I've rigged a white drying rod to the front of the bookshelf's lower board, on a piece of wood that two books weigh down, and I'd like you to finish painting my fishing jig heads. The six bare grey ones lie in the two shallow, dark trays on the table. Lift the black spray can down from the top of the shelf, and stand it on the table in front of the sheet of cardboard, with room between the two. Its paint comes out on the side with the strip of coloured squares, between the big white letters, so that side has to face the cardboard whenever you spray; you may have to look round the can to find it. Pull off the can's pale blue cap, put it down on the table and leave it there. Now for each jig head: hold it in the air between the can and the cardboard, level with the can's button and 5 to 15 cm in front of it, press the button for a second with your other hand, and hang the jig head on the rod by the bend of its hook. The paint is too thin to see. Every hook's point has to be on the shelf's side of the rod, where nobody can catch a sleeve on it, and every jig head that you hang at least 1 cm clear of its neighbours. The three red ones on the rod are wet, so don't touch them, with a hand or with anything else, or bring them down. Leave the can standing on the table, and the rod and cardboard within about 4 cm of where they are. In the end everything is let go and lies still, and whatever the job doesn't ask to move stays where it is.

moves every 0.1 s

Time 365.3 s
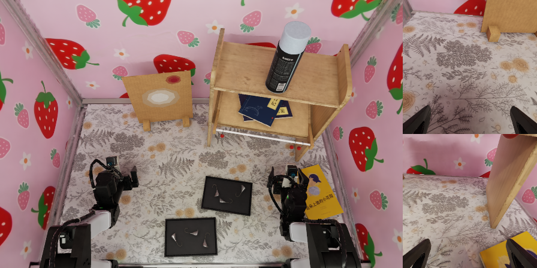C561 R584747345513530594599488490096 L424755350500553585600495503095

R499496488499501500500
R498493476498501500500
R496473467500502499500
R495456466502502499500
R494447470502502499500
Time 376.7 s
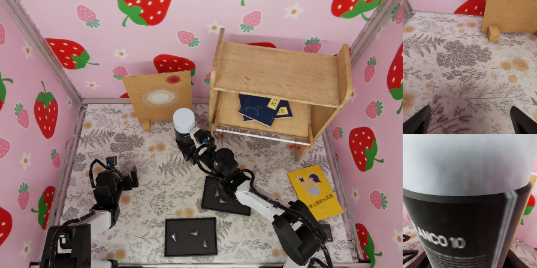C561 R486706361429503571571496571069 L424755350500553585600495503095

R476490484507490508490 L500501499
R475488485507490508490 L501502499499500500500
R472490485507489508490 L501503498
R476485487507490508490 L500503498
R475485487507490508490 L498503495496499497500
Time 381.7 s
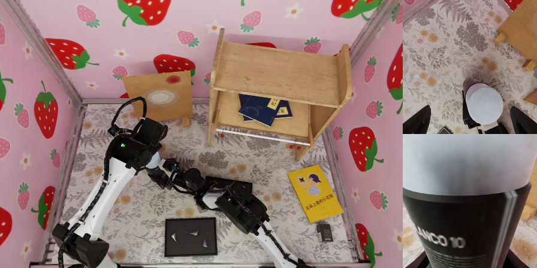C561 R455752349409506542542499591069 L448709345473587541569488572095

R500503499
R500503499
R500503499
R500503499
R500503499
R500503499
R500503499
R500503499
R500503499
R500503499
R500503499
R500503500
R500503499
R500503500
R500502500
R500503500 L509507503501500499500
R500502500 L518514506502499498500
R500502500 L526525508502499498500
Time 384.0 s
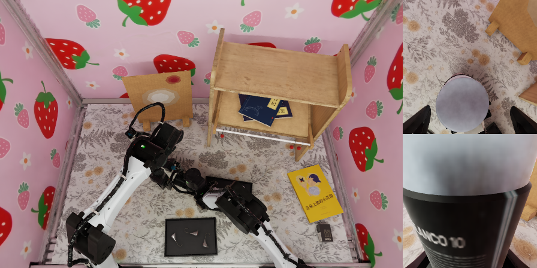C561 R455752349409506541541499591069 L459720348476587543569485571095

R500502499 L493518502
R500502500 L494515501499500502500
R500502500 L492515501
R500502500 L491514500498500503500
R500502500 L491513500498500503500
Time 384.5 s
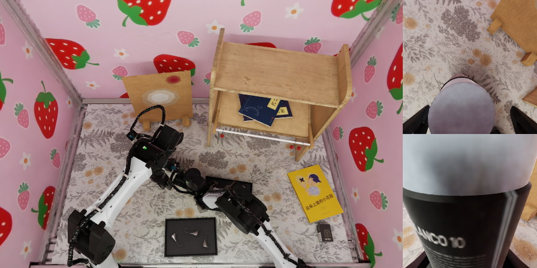C561 R455752349409506541541499591069 L459724349475587543569485571095

R500502500 L491513500498500503500
R500502500 L491515499497500503500
R500502500 L491514499497501503500
R500502500 L492511498497501503500
R500502500 L494510498497501503500
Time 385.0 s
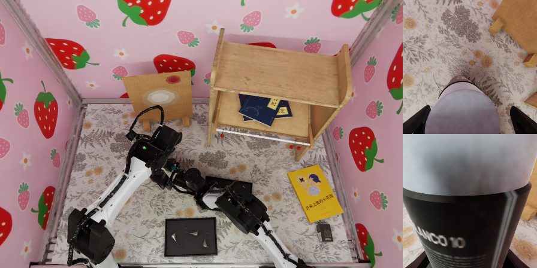C561 R455752349409506541541499591069 L458726350475587543569485571095

R500502500 L494508497497501502500
R500502500 L494508497497501502500
R500502500 L494508497497501503460
R500502500 L496507497498500502460
R500502500 L498504498499500501477
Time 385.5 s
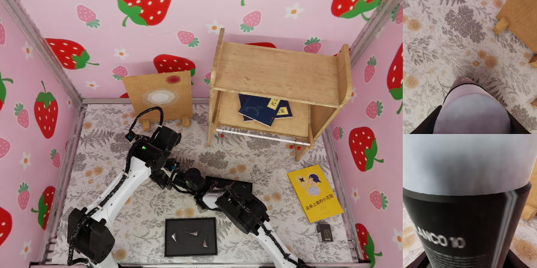C561 R455752349409506541541499591069 L456727349473587541569488571067

R500502499 L501503500500500500488
R500502499 L501503500500500500488
R500502499 L501503500500500500488
R500502499 L501503500
R500502499 L501503500
L501503500
L501503500
R500502499 L501503500
R500502499 L501503500
L501503500
L501503500
L500499499
L499496497499500501490
L499489496498500501490
L498482495
L499467497
L500453499
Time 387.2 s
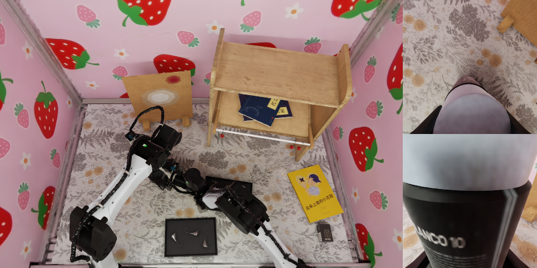C561 R454752348408506539539499592069 L455725348471589536569493572067

R502501504499503500528 L496445491504503497490
R504501505499503500528 L491447480507505496490
R504497506501504501520 L487470472501505499490
R504483512505505505500 L483483465501504498490
R505480514506505506500 L483494463502504497490
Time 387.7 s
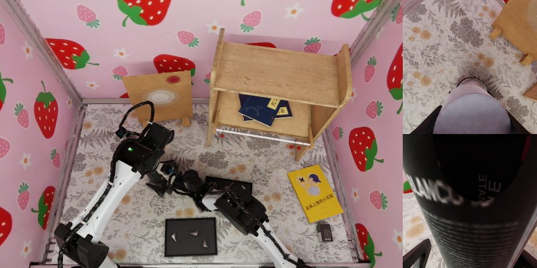C561 R453757345408513536537502593095 L452713342474587542572488568067

R504480513506504506500 L482501461503504497490
R512477507506504507500 L487506469505502496490
R519476501506503508500 L492513477506500496490
R526476497506502508500 L494524481505498496490
R533471496505503507500 L496530484504497497490
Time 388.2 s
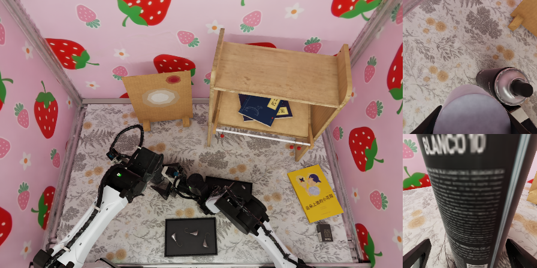C561 R459761343408513538539502592095 L445723329474587541573490567067

R537461496505504507500 L498529487505495497490
R540455495505504507500 L499528490506494497490
R526453499506503508500 L501514496507494497490
R519459502503505505500 L500515495507494497490
R514468502500507501500 L498517494507494497490
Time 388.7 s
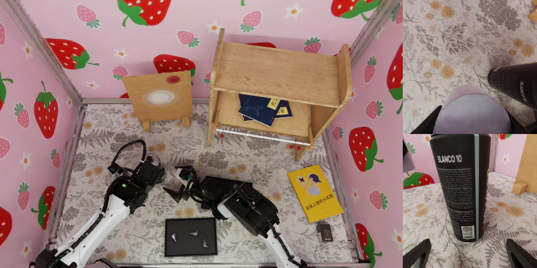C561 R471758340411515542543504590095 L443736324472588540570490571067

R518474500496510498500 L495527488506494497490
R513477504497509499500 L498517492505495498490
R514482504496510497500 L500517496507495496490
R515488502494511495500 L501519498509495495490
R518491499493512493500 L498528494508495496490
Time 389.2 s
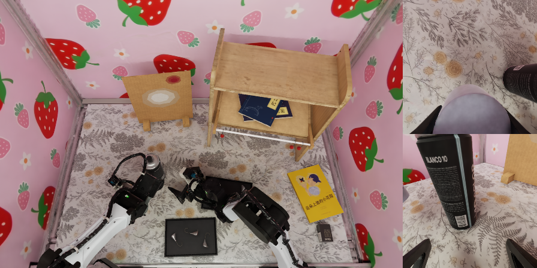C561 R478757339417526550553508584095 L440750318471588538566490574067

R521489497492513492460 L497530492506495497490
R524491496491515491460 L498529495506496497490
R522492496493513492460 L500521499506497497490
R527495494491515490476 L501518500504498498490
R533498492490516489486 L501515502503498499490
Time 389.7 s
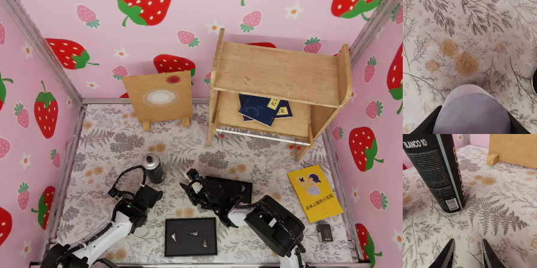C561 R486758336430543557566510574034 L438762313470588538564489576067

R540498489487518487500 L501512502503499499490
R542497488487519487500 L501510501
R543499488485520486500 L501506501502499499490
R544504486484520485500 L501505501
R544506486483519485500 L500503500
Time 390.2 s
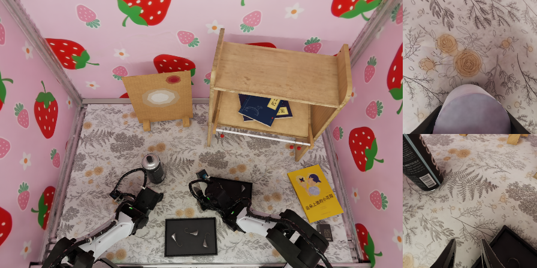C561 R501759331452565559582509557033 L437767313471588538564488576067

R540503487485518486500
R530496492490515490500
R523489495493513492500 L501498500
R519486497495511494500 L501498500
R516484498496510495500
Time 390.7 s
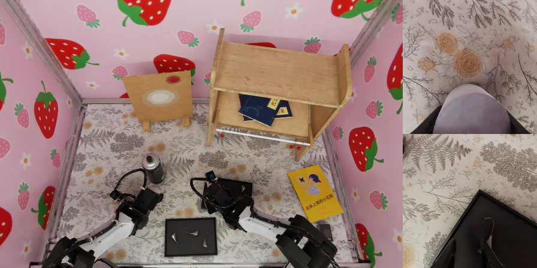C561 R512763326473580553591503542033 L437767313471587539564488576067

R514482499498509496500
R511482500499508497500
R510483501500507498500
R508483502501507498500
R508483503501507498500
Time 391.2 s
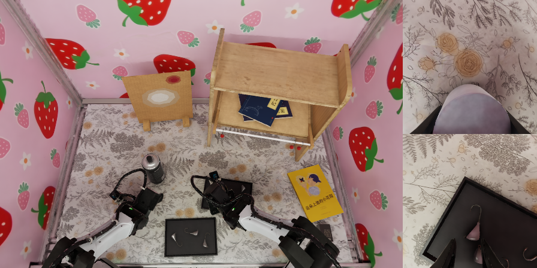C561 R517764324483585549594499534033 L437767313471587539563487577067

R506482505502507499500
R503481505503505501500
R501482505504503501500
R499482506504502502500
R498482507505502502500
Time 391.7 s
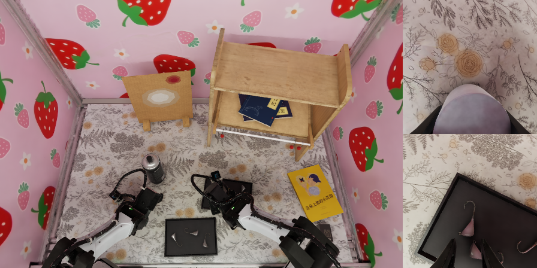C561 R519764324487587548595498531033 L437767313471587539563487577067

R497481507505502502500
R497483507505501502500
R498488504503500502500
R499495501
hold
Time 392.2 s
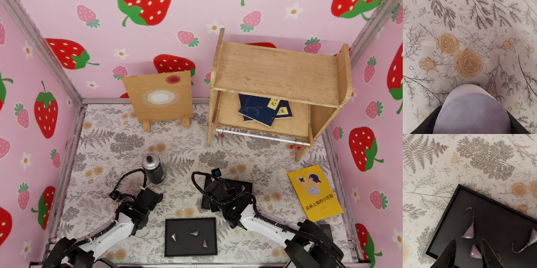C561 R518759326485584552596499529033 L437767313471587539563487577067

hold
hold
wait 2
R498505502500499501500 L501500500500500501529
R495509505501498501500 L500500500500500501529
R494516507501497502500 L499501498499499501521
